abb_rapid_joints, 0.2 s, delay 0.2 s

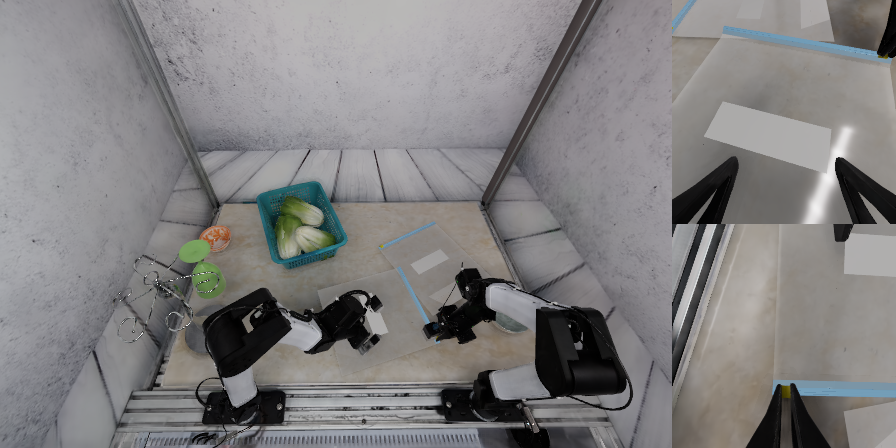R joints 2 83 36 -51 -24 -109, 173 -231 27, -11 40 -91, 94 33 3, 11. L joints -56 100 33 23 2 2, 216 -26 18, 38 -62 -69, -85 -52 0, 96. Camera -134 73 878, 66 -1 -75, -1 -100 0
T_ROB_R: MoveAbsJ [1.7,82.8,36.1,-50.6,-24.0,-109.3], vmax, fine, tool0;
T_ROB_R: g_MoveTo 10.7;
T_ROB_L: MoveAbsJ [-56.2,99.9,33.0,23.4,1.9,1.6], vmax, fine, tool0;
T_ROB_L: g_MoveTo 95.7;

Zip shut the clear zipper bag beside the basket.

T_ROB_R: MoveAbsJ [1.7,83.1,35.9,-52.0,-24.0,-109.9], vmax, fine, tool0;
T_ROB_R: g_MoveTo 3.6;
T_ROB_L: MoveAbsJ [-55.6,99.8,31.7,19.0,-0.2,0.8], vmax, fine, tool0;
